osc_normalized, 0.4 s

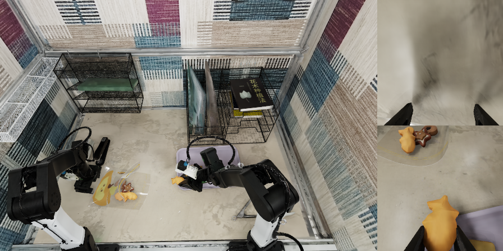R 267 -32 53, 9 81 -58, 98 -17 -8, 33. L 275 368 21, 0 3 -100, 99 -13 -1, 70. Camera -123 -68 909, 63 0 -77, -2 -100 -2

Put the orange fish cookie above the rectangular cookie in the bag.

[-0.183, 0.220, -0.026, 0.021, -0.012, -0.036, 1.00, 0.000, 0.000, 0.000, 0.000, 0.000, 0.000, -0.52]
